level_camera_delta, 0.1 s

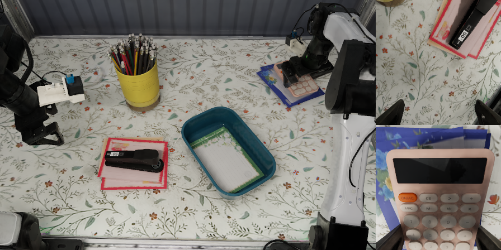R 333 670 638, -4 99 15, 94 -1 33, 85. L -311 545 386, 23 97 10, 40 0 -92, 88. Camera 704, -1 82 58, 100 2 0

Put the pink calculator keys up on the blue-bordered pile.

R494512501499498502489 L500500500500500500501
